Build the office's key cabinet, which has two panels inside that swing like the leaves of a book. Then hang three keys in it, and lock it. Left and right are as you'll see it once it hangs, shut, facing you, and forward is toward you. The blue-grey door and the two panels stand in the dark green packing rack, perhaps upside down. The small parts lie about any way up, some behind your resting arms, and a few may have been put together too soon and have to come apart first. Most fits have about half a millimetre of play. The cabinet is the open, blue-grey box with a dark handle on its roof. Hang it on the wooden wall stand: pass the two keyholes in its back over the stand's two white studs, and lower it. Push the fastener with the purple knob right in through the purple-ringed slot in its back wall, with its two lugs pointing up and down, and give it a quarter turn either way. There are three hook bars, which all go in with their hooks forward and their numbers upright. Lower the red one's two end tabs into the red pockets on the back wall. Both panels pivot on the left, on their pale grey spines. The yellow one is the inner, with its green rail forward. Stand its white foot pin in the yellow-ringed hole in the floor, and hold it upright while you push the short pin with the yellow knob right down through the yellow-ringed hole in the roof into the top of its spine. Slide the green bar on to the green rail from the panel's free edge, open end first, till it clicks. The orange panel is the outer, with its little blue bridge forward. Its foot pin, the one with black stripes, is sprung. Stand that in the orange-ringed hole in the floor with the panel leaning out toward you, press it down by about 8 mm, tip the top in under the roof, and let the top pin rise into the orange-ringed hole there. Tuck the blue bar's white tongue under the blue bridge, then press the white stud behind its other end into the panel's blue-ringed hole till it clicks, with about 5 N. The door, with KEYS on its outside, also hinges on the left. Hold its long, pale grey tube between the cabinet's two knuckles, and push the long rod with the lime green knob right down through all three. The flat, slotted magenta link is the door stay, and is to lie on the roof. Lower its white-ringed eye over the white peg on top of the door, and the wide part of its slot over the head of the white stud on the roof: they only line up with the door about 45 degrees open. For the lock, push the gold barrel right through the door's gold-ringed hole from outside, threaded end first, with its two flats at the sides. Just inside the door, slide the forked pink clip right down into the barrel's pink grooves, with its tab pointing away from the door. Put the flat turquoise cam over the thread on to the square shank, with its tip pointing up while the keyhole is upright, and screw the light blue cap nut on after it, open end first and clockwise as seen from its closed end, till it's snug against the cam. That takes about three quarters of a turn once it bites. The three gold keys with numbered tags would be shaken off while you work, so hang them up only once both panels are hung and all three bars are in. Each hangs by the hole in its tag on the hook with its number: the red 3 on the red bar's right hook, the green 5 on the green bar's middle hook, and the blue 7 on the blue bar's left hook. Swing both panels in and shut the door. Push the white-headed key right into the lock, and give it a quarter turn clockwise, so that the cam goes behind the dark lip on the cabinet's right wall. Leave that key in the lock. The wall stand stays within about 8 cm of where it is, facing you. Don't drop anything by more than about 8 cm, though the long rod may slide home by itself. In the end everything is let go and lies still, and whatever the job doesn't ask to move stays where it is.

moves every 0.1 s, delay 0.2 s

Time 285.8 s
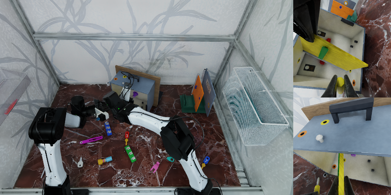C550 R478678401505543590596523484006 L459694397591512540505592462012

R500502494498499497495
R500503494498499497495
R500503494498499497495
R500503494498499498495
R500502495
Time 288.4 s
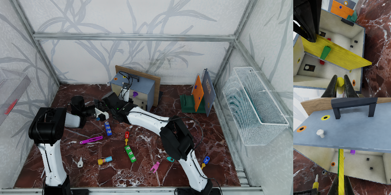C550 R478679400505545589597520485006 L459694397591512540505592462012

R500503501
R500503501
R500503501
R500503501
R500503501
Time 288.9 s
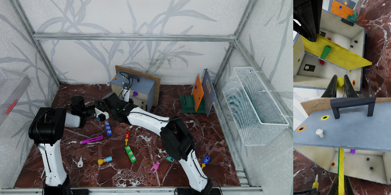C550 R478679399505545589597520485006 L459694397591512540505592462012

R500503501
R500503501
R500503501
R500503501
R500503501
R500503501
R500503501
R500502501
R500502500
R499502500
R500502500
R500502500
R500502500
R500502500
R500502500
R500502500
R500502500
R500502500
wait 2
R502502501500502498495
R505503502500503497495
R508503503500504496495
R511504504500504495495
R513504504499505494495
R513505504499505493495
R513507503499505493495
R512509503499504493495
R509509501499504493495
R507510500498503494495
R504510499498502495495
R502510498498501495495
R502510499498501495495
R503510499498501495495
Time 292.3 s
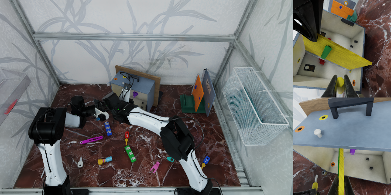C550 R478679399505544589597521484006 L459694397591512540505592462012

R504510500498501495495
R504510500498501495495
R504510500498501495495
R503510500498501495495
R503510499498501495495
R504509499498501495495
R504508499498501495495
R504507499498501495495
R504507499498501496495
R504507498498500496495
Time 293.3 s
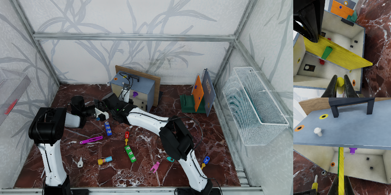C550 R478680399506544590597520484006 L459694397591512540505592462012

R504507498498500496495
R504507499498500497495
R504506499498500497495
R503506499498500497495
R503506499498500497495
R503506499498500497495
R503506499498500497495
R503506499499500497495
R503505499
R503505499
R503505499
R503505499
R503505499
R500500500500500500495
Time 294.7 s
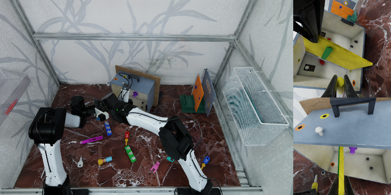C550 R478680399506544590597519484006 L459694397591512540505592462012

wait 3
R499499500
R498499500500499502495
R498498499
R497497499500499503495
R497497499500499503495
R497497499500499503495
R497497499500499503495
R497497499500499503495
R497497499500499503495
R497497499500499503495
R497498499500499503495
R497497499500499503495
R498499500499496500495
R500499501498494498495
R501500502497491495495
R502501503495489493495
R503502504495488492495
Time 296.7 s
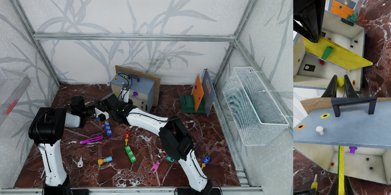C550 R478680399505544590597518486006 L459694397591512540505592462012

R504503504494488491495
R504504504495488492495
R505503504495488492495
R505503504495488492495
R505503504495487492495
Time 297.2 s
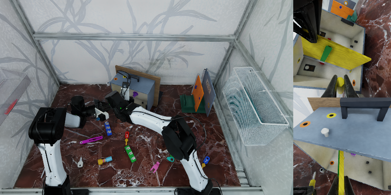C550 R478679401498546589599511497006 L459694397591512540505592462012

R505503504495487493495
R505503504495488493495
R505503504495488493495
R505503504496488493495
R504504503496491495495
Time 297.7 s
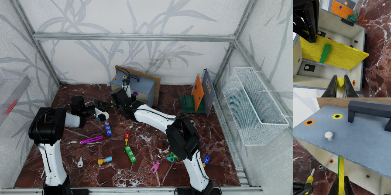C550 R479678402489550586599504510006 L459694397591512540505592462012

R504505502497494496495
R503505500497496497495
R503505500498498498495
R504505500498498498495
R504505500498499499495
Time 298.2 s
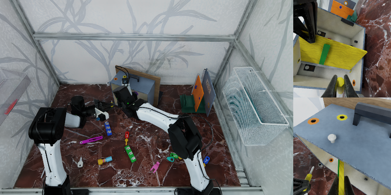C550 R480678403485551585599501516006 L459694397591512540505592462012

R504505500498499499495
R504505500497499499495
R504505500497499499495 L503498500494501498490
R504505500 L505495499486502496490
R504505500497499499495 L506489499479503493490
R504505500497499499495 L507481500476503492490
